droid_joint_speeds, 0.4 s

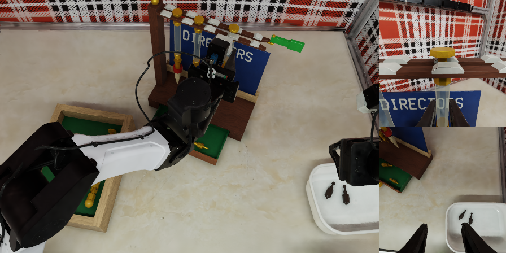R joints -1 48 63 -68 -5 -5, 214 -297 253, 60 7 -80, 8 -100 -3, 42. L joints -49 121 75 50 -23 2, 442 -106 241, 90 -43 6, -44 -90 -1, 14. Camera -6 0 755, 47 -4 -88, -2 -100 3

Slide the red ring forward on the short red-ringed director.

[0.00, 0.00, 0.00, 0.00, 0.00, 0.00, 0.52, 0.05, -0.03, -0.05, 0.02, 0.05, 0.00, 1.00]
